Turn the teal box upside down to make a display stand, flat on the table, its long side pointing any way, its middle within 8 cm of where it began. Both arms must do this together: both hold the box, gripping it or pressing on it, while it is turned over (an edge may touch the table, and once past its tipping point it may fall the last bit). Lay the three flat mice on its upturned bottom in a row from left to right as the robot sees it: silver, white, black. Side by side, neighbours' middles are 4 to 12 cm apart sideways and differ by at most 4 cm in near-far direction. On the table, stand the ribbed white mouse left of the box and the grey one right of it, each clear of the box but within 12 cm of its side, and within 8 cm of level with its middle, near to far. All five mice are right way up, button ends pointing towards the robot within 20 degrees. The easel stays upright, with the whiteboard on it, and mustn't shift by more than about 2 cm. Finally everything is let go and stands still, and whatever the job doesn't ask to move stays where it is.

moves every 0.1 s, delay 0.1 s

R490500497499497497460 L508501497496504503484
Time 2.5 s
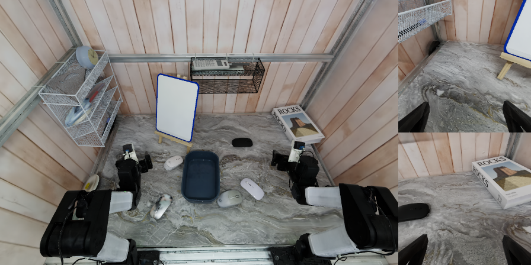C550 R597675365508535593599507489090 L425674361477532592597500524090

R481500493497493493460 L516501494491509506484
R462501486494483484460 L531501489482521513492
R449500479493475476460 L543497486476532518500
R443500476493464466460 L549499485471545521500
R443505475492457460479 L550506482466554522500
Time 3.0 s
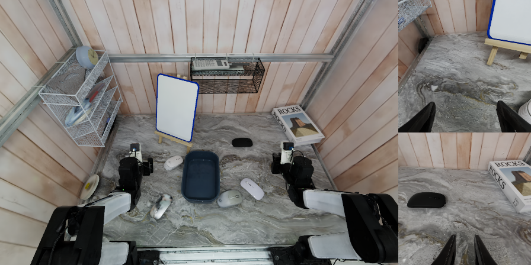C550 R582673361493538592599489512001 L434672359493546589599517499074

R447509475493450456500 L549516476464562519500
R446508477495444455500 L548520470464568515500
R446502479501440456500 L548522465469572506500
R444500478505436459500 L552521460472575497500
R443501474509433462500 L557515454480574485500
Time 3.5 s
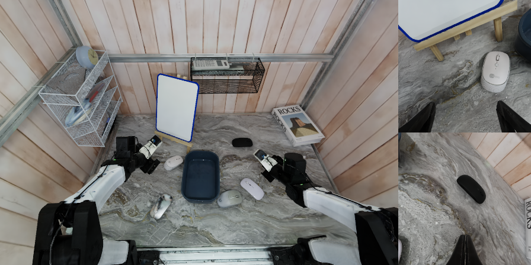C550 R563675354463555575554447565000 L450675357538577551563518425074

R443503472511431465500 L562505453486571474500
R438506469513432470500 L563497452492557468500
R435507465514434474500 L562490456496544466500
R437505465513443482500 L553485462499529470500
R443502467511452487500 L545481473500520475500
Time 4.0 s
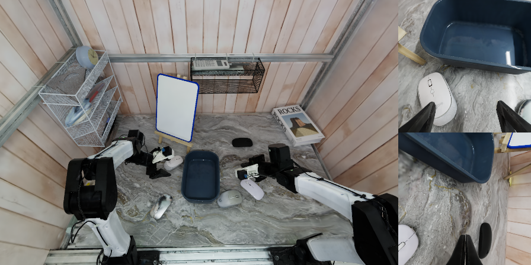C550 R540676346437565543473430566000 L469681345576565501503499400074

R457501474508466492500 L528482484500511482500
R467500480506475495500 L516486490499505487500
R481499487503485498500 L509489493497502491500
R490498492500491499500 L506491494496501493500
R495497495499495500500 L506492494496501494500
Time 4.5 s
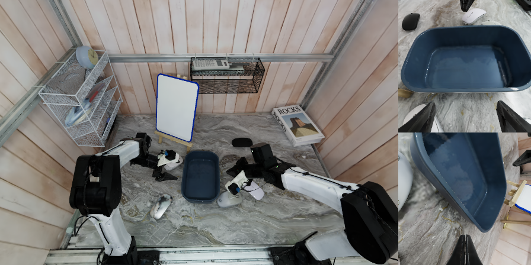C550 R528677340432567529450428548000 L475678343583556497494503400074

R496497496498496501500 L505493494496501494500
R496498496498497501500 L504494495496500495500
R496497496498497501500 L503495496497500497500
R496498496498497501500 L502496498
R497498497 L501498500
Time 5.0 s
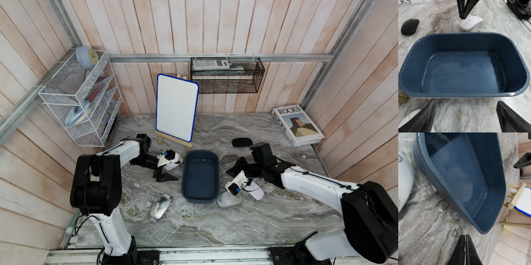C550 R527676339431567528449428547000 L476677341585552494494499400074

R498500497
R499501498
hold
hold
hold
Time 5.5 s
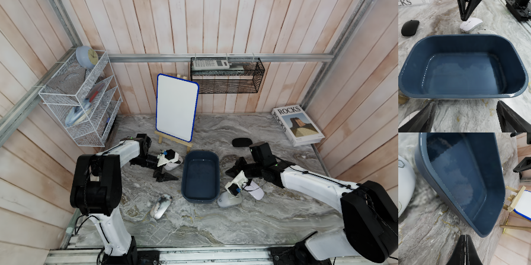C550 R527676339430567525448428547000 L476676341586551494493499400074

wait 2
R497515504 L498516503500500499500
R492530506500499500500 L497532505500500498500
R491538506 L499541505
R493538503 L501542502
R489523502503501502500 L508527500503500498500
R484510503504501502500 L514515501504500498500
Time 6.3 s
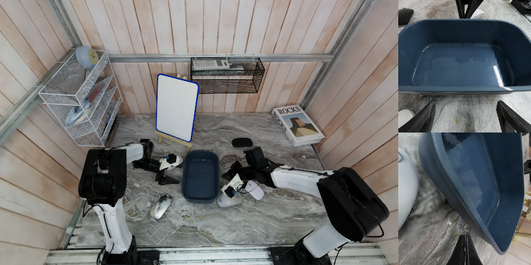C550 R524689339431569522446431548000 L477689342586551493493497400074

R479496504505500505500 L519503499503500497500
R480489505505500506500 L520496498501501495500
R483485506505500507500 L515493497500500495500
R479479505507497509500 L516490495500502493500
R479476503506497510500 L515486494500502493500
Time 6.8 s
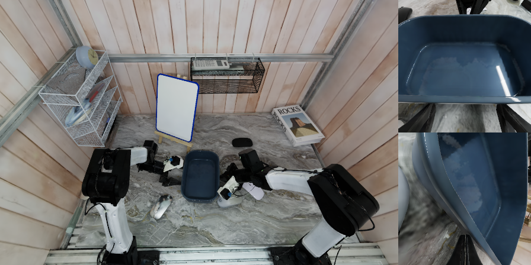C550 R520690339430568523447429547000 L480691343586551494493499400074

R479472503505498511500 L515482493500502493500
R480465501503502512500 L514474492499502492500
R481458500501505514500 L514466491498501491500
R485451497498509515500 L513458489494500490500
R488447495495513517500 L512452487491499490500
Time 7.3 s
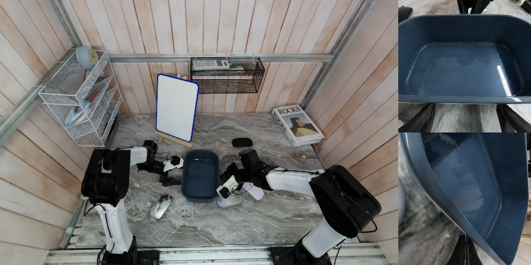C550 R520687339430567525453431555000 L480688342586551494495496400074

R491451493491515517500 L512453485487498489500
R494460491486517516500 L511454483484497488500
R496473491487514513500 L511460485486497488500
R497481492489511510500 L510464487488498489500
R496487494494507507500 L509469491493498489500
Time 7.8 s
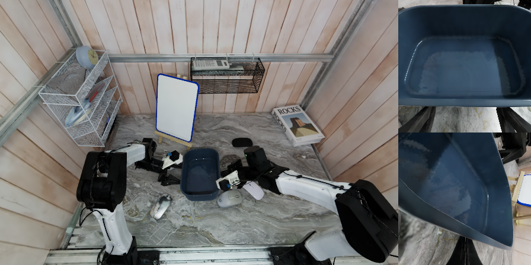C550 R521676337428562530474436572000 L481681338587547489498480402074

R496489496498504506500 L509472495497499490500
R495489497501501505500 L509474496499499491500
R494488498502500505500 L508475497501500491500
R494487499503500505500 L508476498501500491500
R494486499504500505500 L508477498502500492500
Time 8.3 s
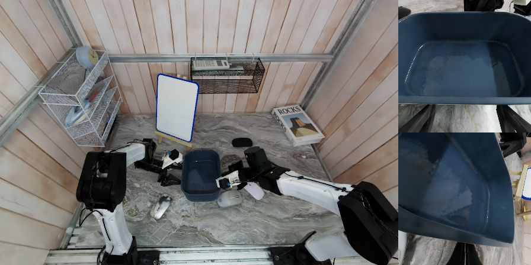C550 R521677336428564529477440576000 L481679337588545488499476403074

R493487500504499505500 L508479498502500492500
R493488501504499505500 L507484499502500493500
R492489502504498504500 L506491498500500495500
R492489503504498504500 L505496498499501496500
R491487503505498505500 L504498498499501497500
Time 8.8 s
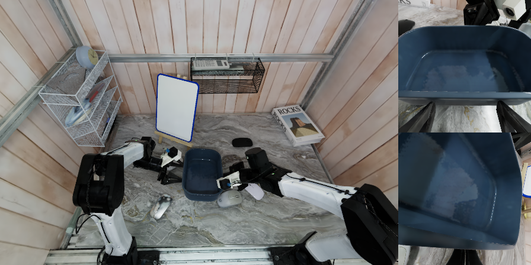C550 R522677335429564530479440577000 L482674338590542490498479402074

R491487503505497505500 L504499498499501497500
R491487503505497505500 L504499497
R491487503505497505500 L504500497
R491487504505497505500 L504501497
R491486504505497505500 L504501497
R491487504505497505500 L504501497
R490486504505497505500 L504501497
R491486504505497505500 L504501497
R491487504505497505500 L504501497
R486482502506495507500 L506499497499501497500
R481477501507493509500 L509497496499502496500
R476467496504494514500 L512491492495502494500
R472458491500494518500 L516485488490501492500
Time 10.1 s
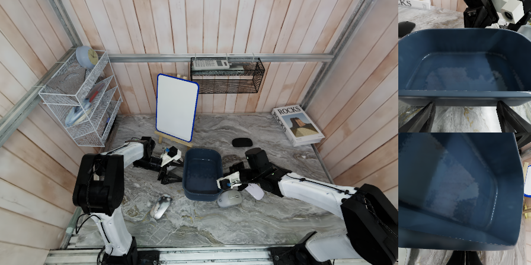C550 R522677335429564530480442579000 L482673338591540489499478403074

R471451486492499522500 L517479483482500490500
R470445482485502526500 L518475480475498490500
R471443479474509530500 L517473477465496491500
R471442477466513532500 L516472475457495493500
R469442477459516534500 L514472476451494496500
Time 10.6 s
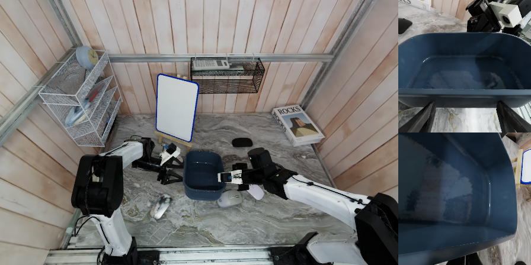C550 R523670331428562530512468594000 L483666333594532486504449414074

R468444478454518535500 L513473478447493499500
R466445481450520535500 L511476482444491502500
R464441487448523536500 L509480485441491506500
R463436496449528536500 L507485488438491509500
R465430508450533535500 L506490491436490511500
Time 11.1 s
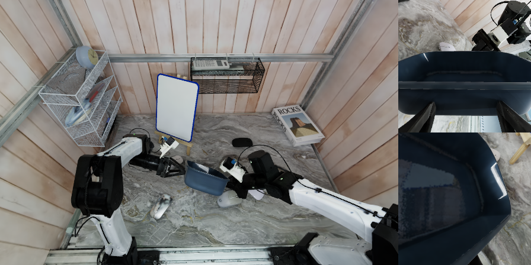C550 R520669321425564517547535581000 L484657333596524484514414450074

R467429517453537533500 L505498494433490512500
R468429523455540531500 L506505496430489513500
R469433526460540529500 L508511500430490514500
R471437530463540526500 L509519501429491515500
R474444535468540524500 L512524501429492517500
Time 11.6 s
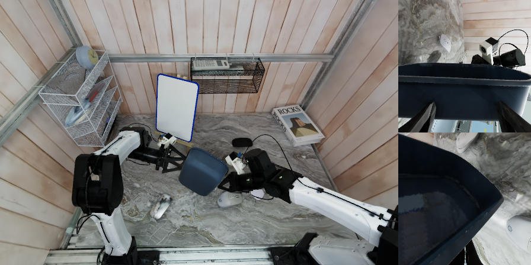C550 R516663318423563512564577505000 L483653339596525487526404510074

R477450539471540521500 L514526499429493520500
R480461542473539519500 L517527495432494523500
R483471542473538517500 L520528491434496526500
R486484543475535514500 L522532485439497529500
R487492543477532512500 L523534482442497530500
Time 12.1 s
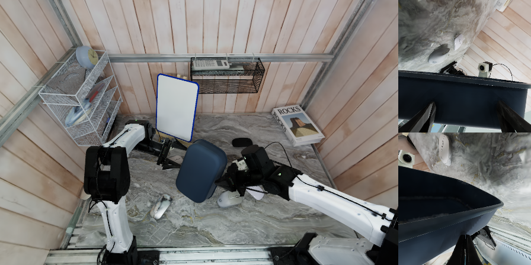C550 R514661320425564514545566440000 L484660347591538481541433562074

R486496544483526511500 L523535477449497531500
R484495546489522511500 L522536475456498532500
R479494547497516512500 L521538473463501533500
R475493550502513513500 L520541471469503533500
R471490551508509513500 L518543469474505532500
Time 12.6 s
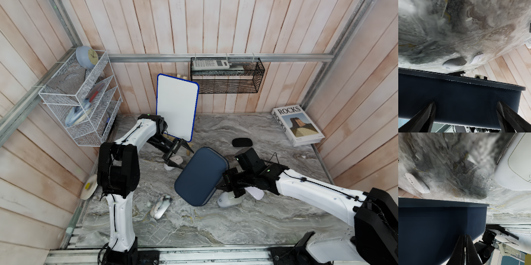C550 R516677320434575503530530410000 L488671349571564471557471577074

R468487553512506514500 L515543466477505530500
R465481555517504516500 L513542466480505527500
R462476557520503517500 L510542468483504524500
R460469559523502519500 L508541470485503521500
R458466560525501519500 L508540473487503517500
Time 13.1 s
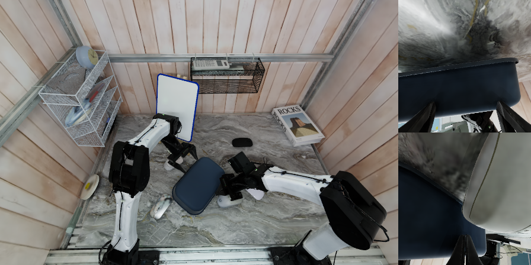C550 R515688319438579496529518406000 L488679348550581468566488574074

R460465560525501518500 L510538471486502513500
R462466559526502517500 L512536468484501511500
R465464559526502517500 L513531465482500508500
R467464558526503516500 L515525462480500506500
R475475546520503511500 L509525470483499506500
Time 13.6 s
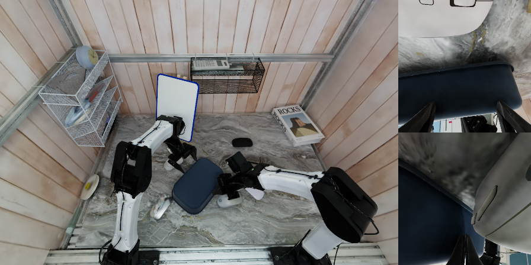C550 R513689320437577495530518406000 L487684351542587474568489572074

R483487535514502507500 L502527478486498508500
R490495526510502503500 L496529485489498509500
R496503517505502500500 L491530492493497511500
R500504513504502499500 L488528495493498511500
R505505509503502498500 L485527498494498511500
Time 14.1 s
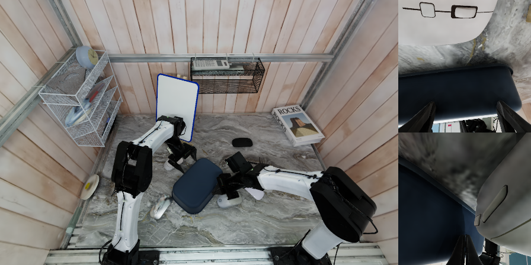C550 R513689320436577495530518406000 L487685351541588474568490573074

R509499506502502498500 L482521501494498510500
R512494503502502498500 L478514503494498510500
R515483500502502498500 L476503505495499510500
R519475496501502497500 L473495506495499510500
R519486495499502495500 L473503505495499510500
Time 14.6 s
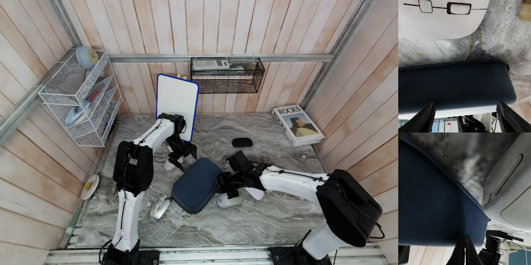C550 R513681320433574499529524407000 L487679353541587474567490574074

R518499495497502493500 L473513502495499511500
R516509497496502493500 L475524498494500511500
R515510499496502493500 L477527499495500511500
R514509500497502493500 L478527501496500511500
R513509500497502494500 L478527502497500511500
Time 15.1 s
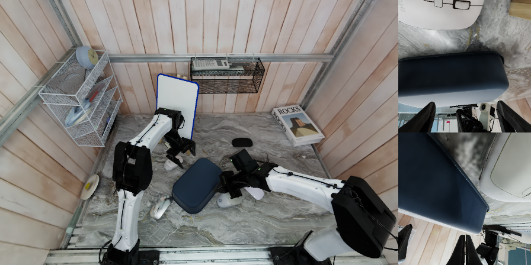C550 R514680319434575497529522407000 L485678353541587472566493574074

R512508501498502494500 L479525502497501510500
R509506502499501495500 L482517502499501509500
R506504502500500496500 L487510501501501507500
R502502502 L492504500501501505500
R501502502 L496501500501501503500
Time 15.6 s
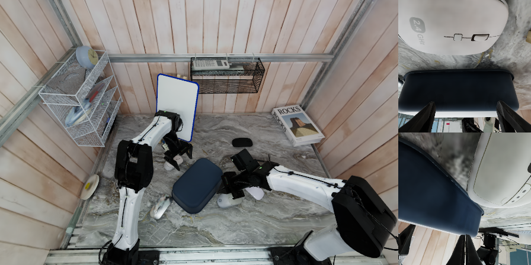C550 R517681319437578497529520406000 L480684353534589469567501574074

R500503501 L499498502
R500503501 L501498502
R499502500 L502497502
L502497501
L502497501
